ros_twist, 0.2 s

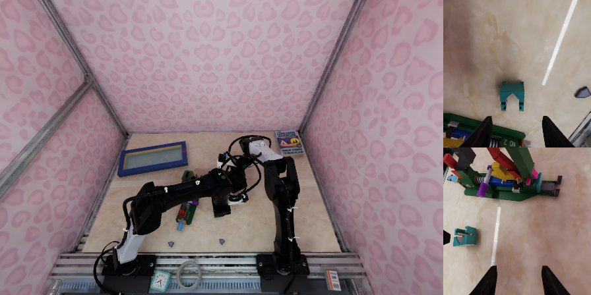R 361 -93 88, -24 66 -71, 96 5 -27, 48. L 205 -59 80, 1 4 -100, -98 -19 -1, 55. Camera -114 -80 884, 64 1 -77, 0 -100 -2

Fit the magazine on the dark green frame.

right_twist: {linear: {x: 0.000, y: 0.000, z: 0.000}, angular: {x: 0.00, y: 0.00, z: 0.00}}
right_gripper: {position: 0.049}
left_twist: {linear: {x: 0.013, y: -0.011, z: -0.024}, angular: {x: 0.05, y: 0.01, z: -0.04}}
left_gripper: {position: 0.055}
